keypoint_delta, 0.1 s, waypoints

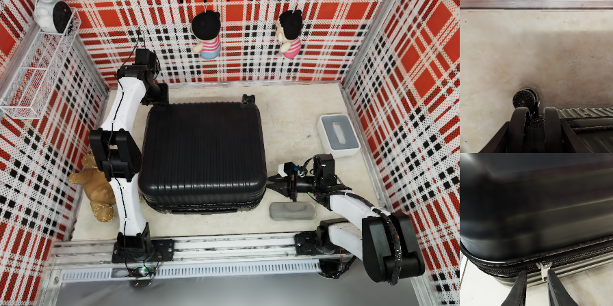R 135 823 362, -94 29 18, 20 4 98, 24. L -268 747 667, 1 91 42, 100 -2 2, 44. Camera 930, 0 86 50, 100 1 0

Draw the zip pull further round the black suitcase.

R495500505500502505505501513 L500500500456501499544499501
